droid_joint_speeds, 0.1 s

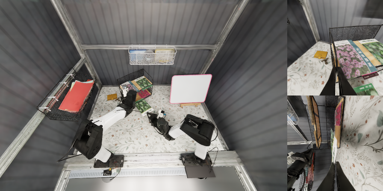R joints 51 111 33 68 16 92, 320 21 91, 80 56 -21, -17 -13 -98, 2. L joints -28 93 61 5 -47 -20, 448 204 215, 88 35 -33, 38 -93 1, 4. Camera -50 62 797, 63 -1 -78, -2 -100 -1

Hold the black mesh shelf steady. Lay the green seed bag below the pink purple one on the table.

[0.07, -0.07, 0.01, -0.14, -0.01, 0.02, 1.00, 0.00, 0.00, 0.00, 0.00, 0.00, 0.00, 1.00]
